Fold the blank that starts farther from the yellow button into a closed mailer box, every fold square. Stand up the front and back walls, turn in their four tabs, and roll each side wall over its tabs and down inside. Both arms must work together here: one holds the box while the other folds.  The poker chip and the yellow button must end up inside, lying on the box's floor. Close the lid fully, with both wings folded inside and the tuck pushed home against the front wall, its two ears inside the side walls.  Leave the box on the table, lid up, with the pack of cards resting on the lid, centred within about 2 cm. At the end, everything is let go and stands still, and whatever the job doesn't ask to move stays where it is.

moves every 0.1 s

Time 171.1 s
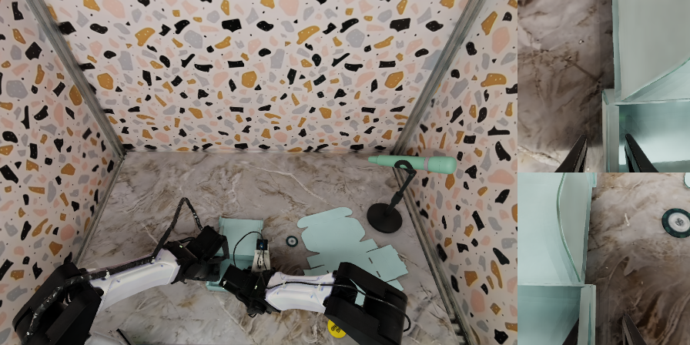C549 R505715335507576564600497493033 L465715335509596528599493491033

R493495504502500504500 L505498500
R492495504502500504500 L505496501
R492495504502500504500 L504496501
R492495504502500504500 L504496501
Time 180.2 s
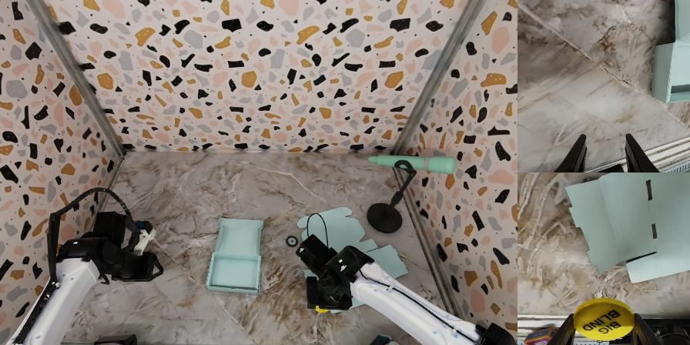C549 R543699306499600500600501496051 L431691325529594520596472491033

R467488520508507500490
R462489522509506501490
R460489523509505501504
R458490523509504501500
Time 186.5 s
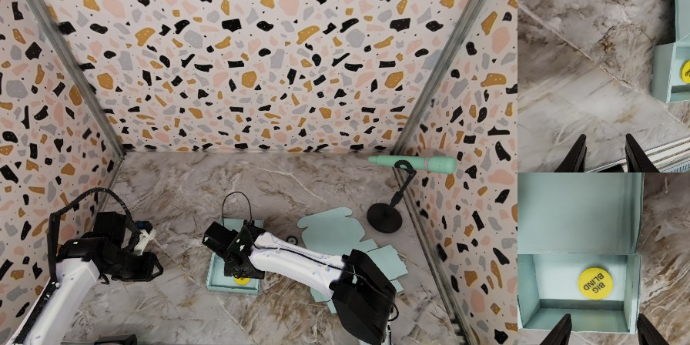C549 R494698330498597522600504491059 L431691325529594520596472491033

R541479508493507505500
R533491506492506502500
R531503509490507500500
R528506513490508501500
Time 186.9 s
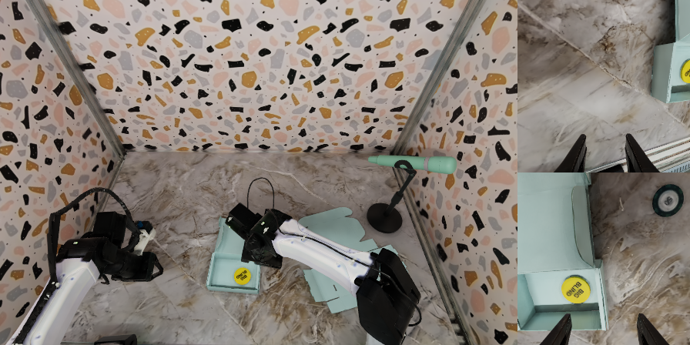C549 R505694336497598518598506481059 L431691325529594520596472491033

R527507517490509501500
R529510521490511500500
R527514521489511500500
R524514521489510500500
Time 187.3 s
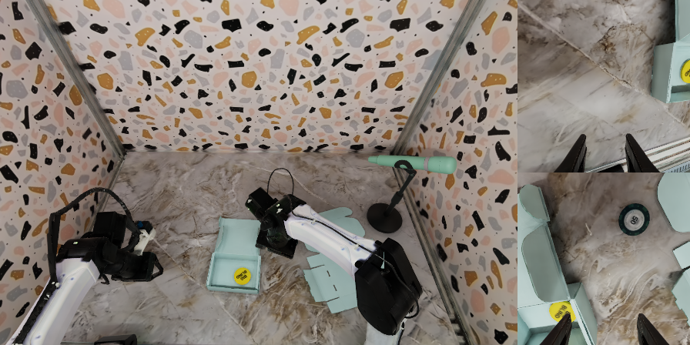C549 R516697344500599511594504466059 L431691325529594520596472491033

R523511522490510501500
R520508519491509501500
R516507515491507502500
R513506510492505501500
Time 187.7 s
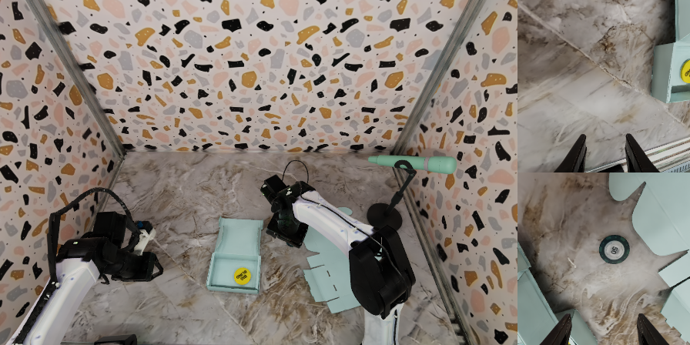C549 R523700352500600505589502454059 L431691325529594520596472491033

R511506506492504501500
R508504505494503501500
R506504504495502502500
R504503503496502502500
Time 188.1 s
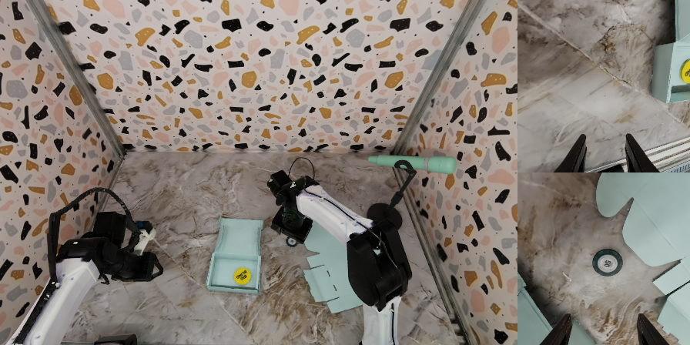C549 R527701355500600503586501450059 L431691325529594520596472491033

R503503503496501502500
R503503504496501501500
R503503504497501501500
R503503502497501501500
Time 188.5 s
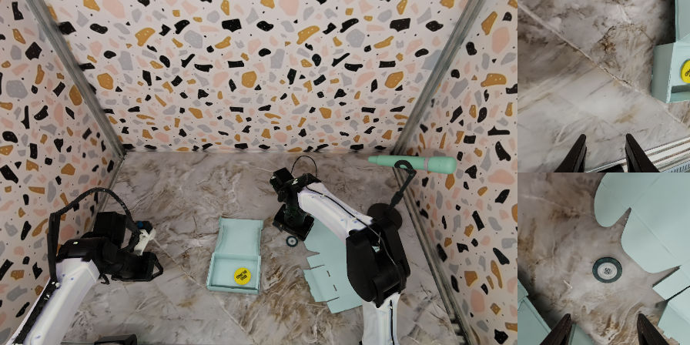C549 R528702358500600502585501448059 L431691325529594520596472491033

R502503500497500501500
R501502499497500501500
R500502498497499501500
R500502498497499501500
R500502498497499501500
R500502498497499501500
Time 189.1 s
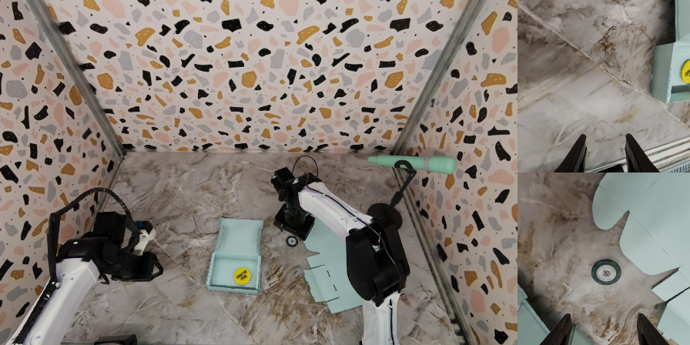C549 R528702358500600502585501448059 L431691325529594520596472491033

R499501498497500501500
R499501497
R499500498
hold
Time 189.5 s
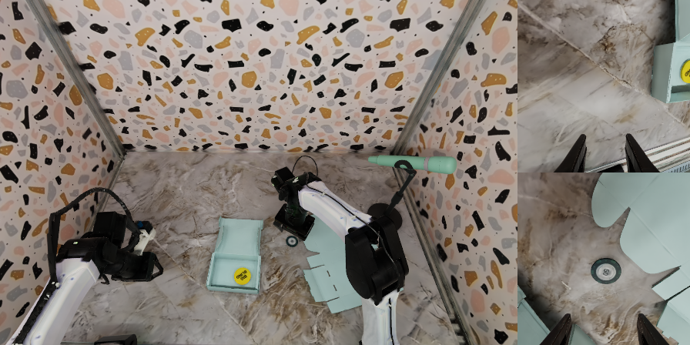C549 R528702358499600500585501448059 L431691325529594520596472491033

hold
hold
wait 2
R500501501501492500500
R500502502501485500500
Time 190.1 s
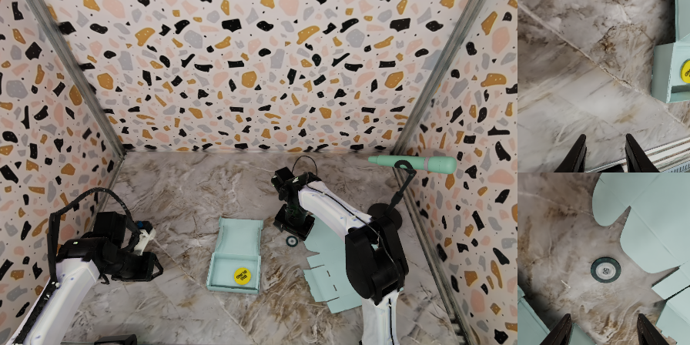C549 R528702357499600499587500450059 L431691325529594520596472491034

R501504502501478500500
R501505503501475500500
R501506503501474500500
R501508502501473500500
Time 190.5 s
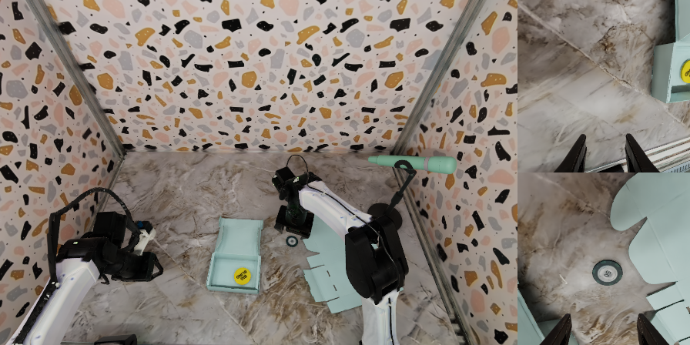C549 R528703358499600499596501471059 L431691325529594520596472491034

R501508502501473500500
R502509501501473500500
R503510501500473499500
R503511500500472499500
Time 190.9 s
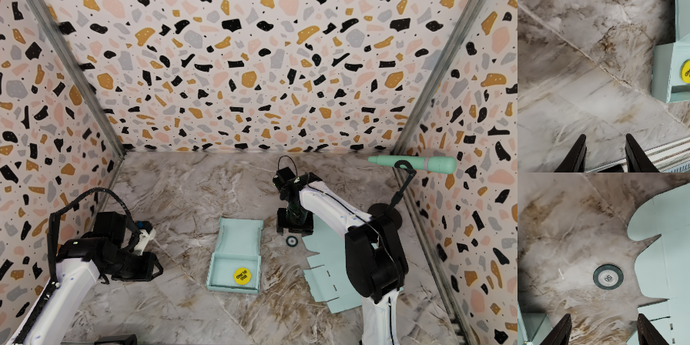C549 R529704359499600500600501496059 L431691325529594520596472491034

R502511500500472499500
R502510500500472499500
R502510500500472499500
R503511500500472499500
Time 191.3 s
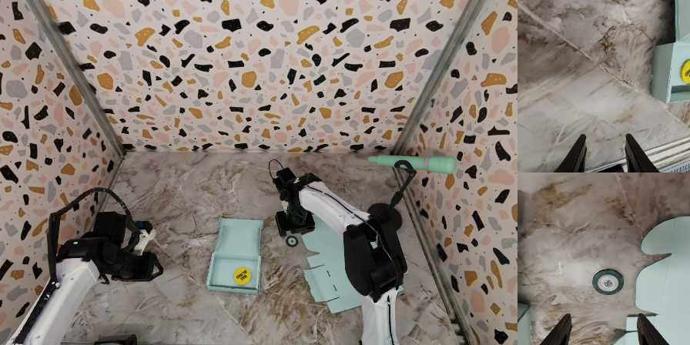C549 R529705359499600500597501523059 L431691325529594520596472491034

R503511500500472499500
R503511500500473499500
R503511500500473499500
R503512500500472499500
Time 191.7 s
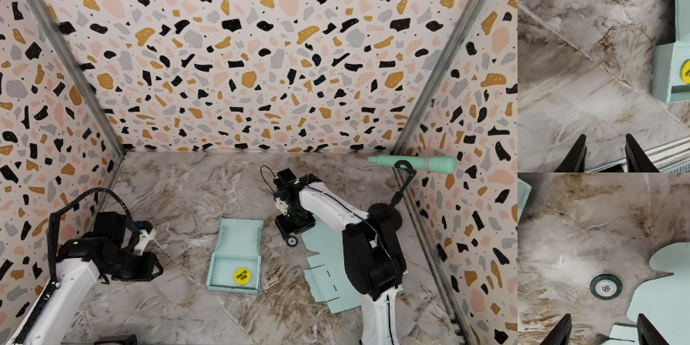C549 R529707360499600500588501547059 L431691325529594520596472491034

R503512500500472499500
R503513501500472499500
R503514500500472499500
R503514500500473499500
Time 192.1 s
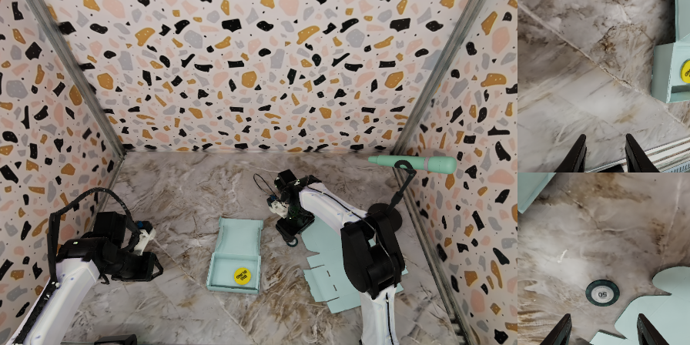C549 R530709361499600500573501568059 L431691325529594520596472491034

R503514499500473499500
R503514499500473499500
R502516500501480500500
R501517501501488500500
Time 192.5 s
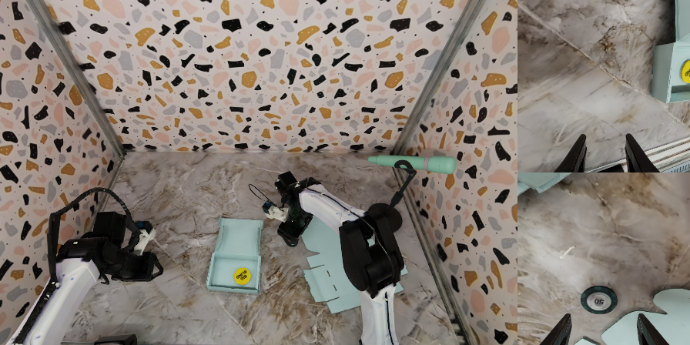C549 R530712361498600500556501583059 L431691325529594520596472491034

R501515500501494500500
R501514500500497500500
R501514498
R502515497
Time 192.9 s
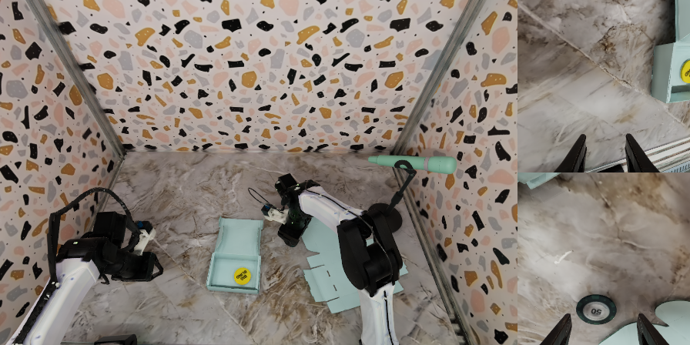C549 R530715362498600501553500585059 L431691325529594520596472491034

R503513496
R503511495499499499500
R503510495498499499500
R503509495
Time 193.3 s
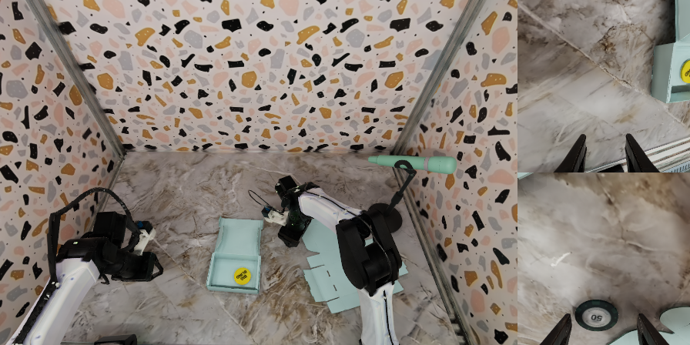C549 R530716361498600501552500585059 L431691325529594520596472491034

R503508495
R503507496
R502506496
R502505496
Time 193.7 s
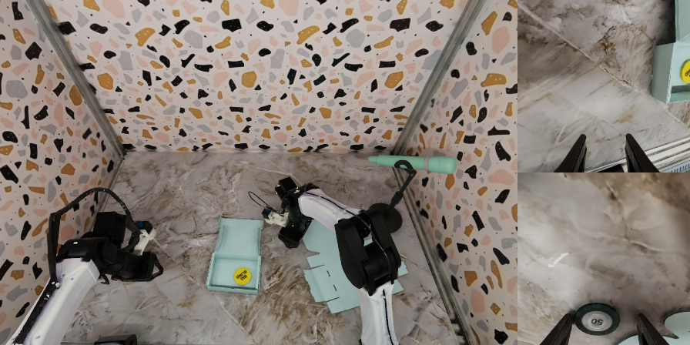C549 R531718361499600500552501585059 L431691325529594520596472491034

R501503498
R501502499
R501502498
R502498496499500499500
R503494494498500498500
R502491496499508499500
R500488498500515500500
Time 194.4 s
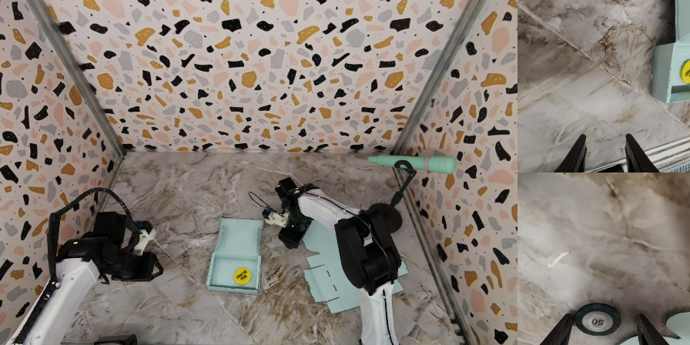C549 R531718361499600499554501584059 L431691325529594520596472491034

R499489498500521500500
R498489499500525500500
R497489501501527500500
R497489501501527501500
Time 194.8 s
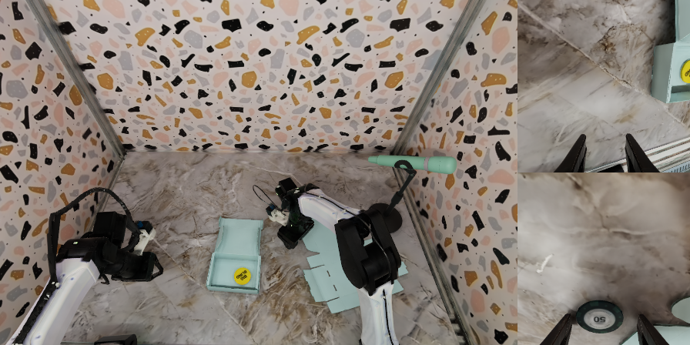C549 R531718360500600498571502571059 L431691325529594520596472491034

R496489502501527501500
R495489503502527501500
R495489503502528501500
R494489503502528501500
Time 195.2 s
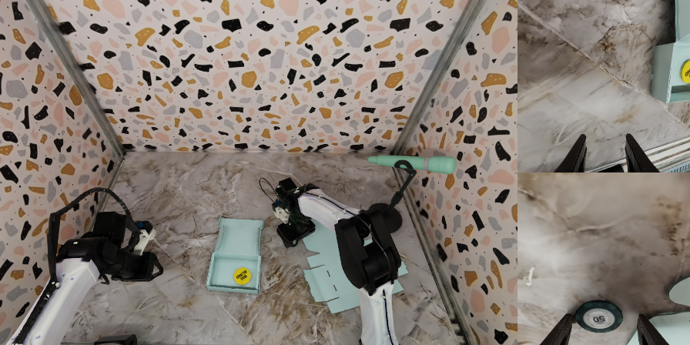C549 R531718359500600497586502551059 L431691325529594520596472491034

R494489504502528501500
R494489504502528501500
R494489504502528501500
R494490503502528501500
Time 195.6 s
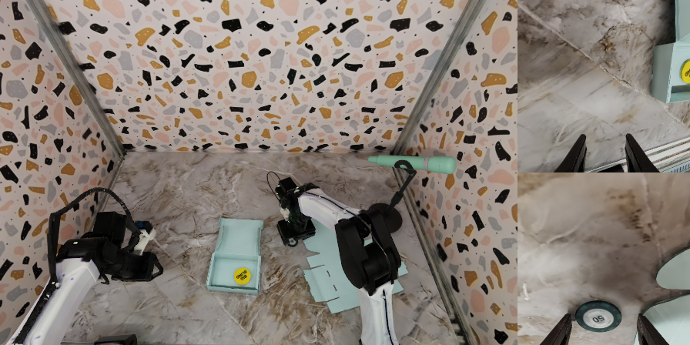C549 R531717360500600498596501527059 L431691325529594520596472491034

R494490503502528501500
R494491503502528501500
R494491504502528501500
R493490504502527501500
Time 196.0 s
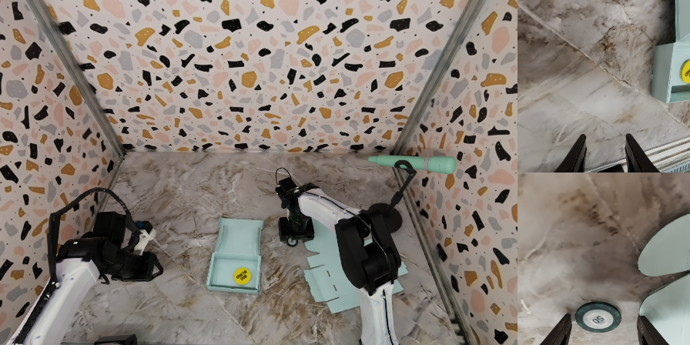C549 R531717360500600498600500502059 L431691325529594520596472491034

R493490503502527501500
R493491503502527501500
R493492502501527501500
R492492502502527501500
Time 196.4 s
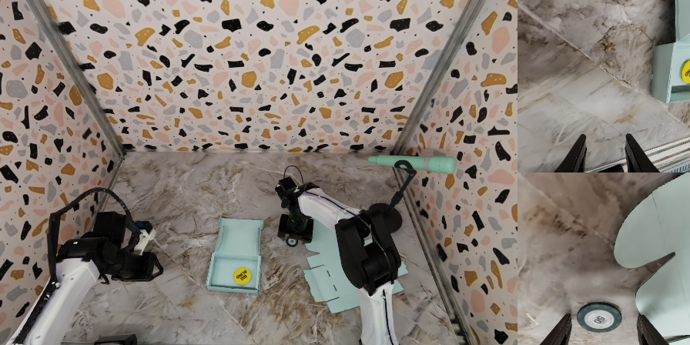C549 R531717360500600498597500477059 L431691325529594520596472491034

R492494504502520501500
R491497506503513502500
R491497506503507502500
R492500505503504501500
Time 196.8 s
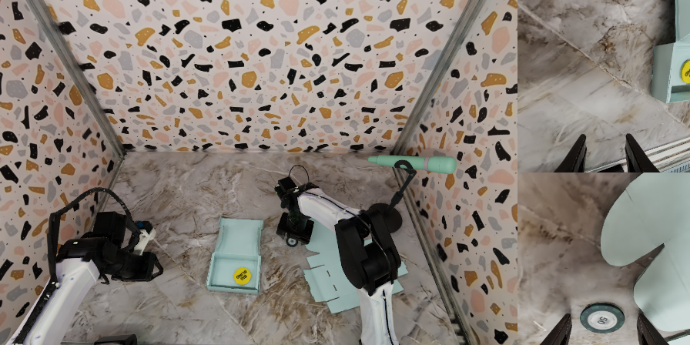C549 R531717360499600499594500465059 L431691325529594520596472491034

R493503502
R495505500501501500500
R496505499
R496503499
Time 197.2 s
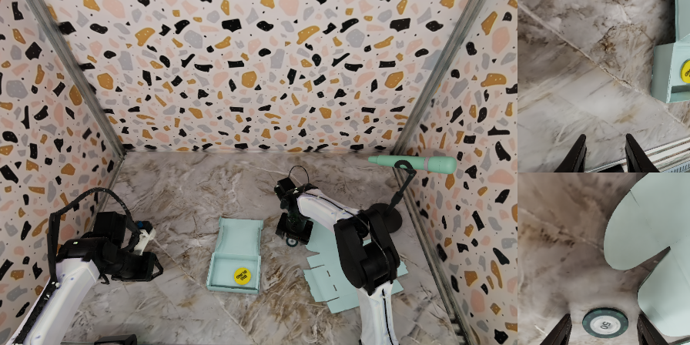C549 R530718361499600499593501464059 L431691325529594520596472491034

R496502499
R497502499
R497502499
R497502499
R497502498
R497502498
R497502498
R497502498499501500474
R497502498499501500474
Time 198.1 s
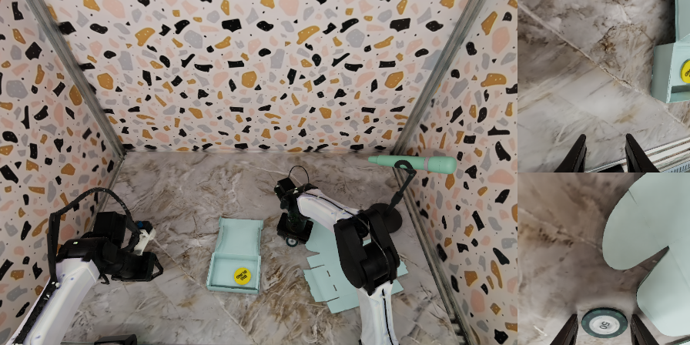C549 R530718361499600499593500464047 L431691325529594520596472491034

R496502499500501500486
R496501499500501500493
R496501499500501500493
R496501499500500500493
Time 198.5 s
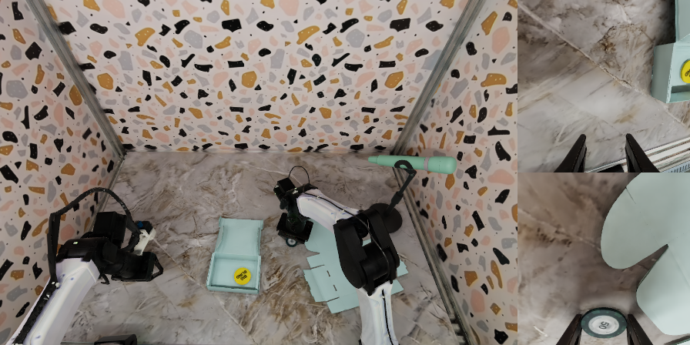C549 R530718361500600499593500462040 L431691325529594520596472491034

R497501500
R497501500
R498501500
R498501500
R502488493496500499490
R506474486493500497490
